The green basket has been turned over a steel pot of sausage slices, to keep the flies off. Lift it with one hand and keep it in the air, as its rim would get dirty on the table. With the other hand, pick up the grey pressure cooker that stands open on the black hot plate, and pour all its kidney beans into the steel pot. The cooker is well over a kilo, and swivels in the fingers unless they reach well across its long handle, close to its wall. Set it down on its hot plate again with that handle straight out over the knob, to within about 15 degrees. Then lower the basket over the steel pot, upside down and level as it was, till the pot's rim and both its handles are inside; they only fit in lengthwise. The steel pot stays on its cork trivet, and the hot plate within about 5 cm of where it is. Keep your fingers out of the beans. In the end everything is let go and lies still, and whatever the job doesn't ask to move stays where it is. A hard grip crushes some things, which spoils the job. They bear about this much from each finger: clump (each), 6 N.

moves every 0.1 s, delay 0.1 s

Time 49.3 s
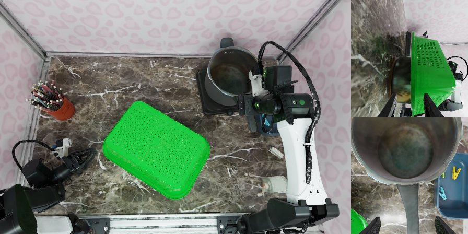C572 R574673318499593537599496511075 L433708282577510563507401507039

done
